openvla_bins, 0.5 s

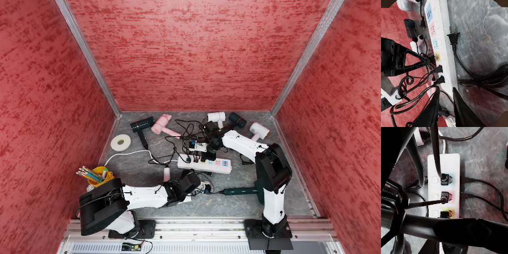R 70 168 883, -37 58 72, 13 -74 66, 13. L 7 236 825, 29 -22 93, -23 93 29, 26. Camera 877, 0 -62 -78

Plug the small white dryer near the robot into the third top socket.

128 132 134 127 128 129 0 128 128 128 128 128 128 68
